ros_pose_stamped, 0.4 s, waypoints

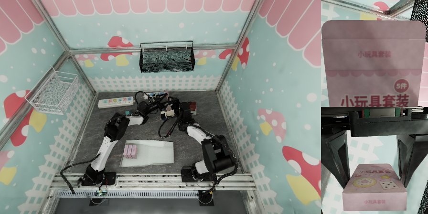R 419 -169 203, 90 36 -25, 14 30 94, 92. L 474 -144 187, 37 -89 27, 14 34 93, 65. Camera -152 -93 922, 60 0 -80, -3 -100 -2
right_pose: {position: {x: 0.4194, y: -0.1689, z: 0.2034}, orientation: {x: 0.364, y: 0.700, z: 0.466, w: 0.399}}
right_gripper: {position: 0.0919}
left_pose: {position: {x: 0.4741, y: -0.1438, z: 0.1870}, orientation: {x: 0.571, y: 0.195, z: 0.052, w: 0.796}}
left_gripper: {position: 0.0650}

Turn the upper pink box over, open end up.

right_pose: {position: {x: 0.4062, y: -0.1817, z: 0.2384}, orientation: {x: 0.392, y: 0.742, z: 0.428, w: 0.337}}
right_gripper: {position: 0.0927}
left_pose: {position: {x: 0.4739, y: -0.1436, z: 0.1876}, orientation: {x: 0.570, y: 0.195, z: 0.051, w: 0.797}}
left_gripper: {position: 0.0607}
